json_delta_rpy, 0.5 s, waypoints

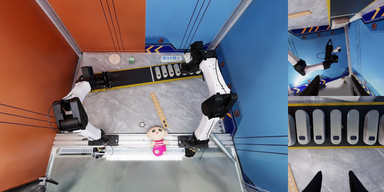R 465 -247 173, 29 5 -95, 17 -99 0, 45. L 385 214 181, 30 -94 -18, 95 27 16, 51. Camera 5 33 853, 36 0 -93, 2 -100 0

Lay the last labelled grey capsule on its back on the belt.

{"right": {"position": {"x": -3.4, "y": 1.3, "z": 6.0}, "rotation": {"roll": 0.4, "pitch": -0.9, "yaw": 0.4}}, "left": {"position": {"x": 0.2, "y": -0.1, "z": 0.2}, "rotation": {"roll": 0.0, "pitch": -0.2, "yaw": 0.0}, "grip": 0.56}}
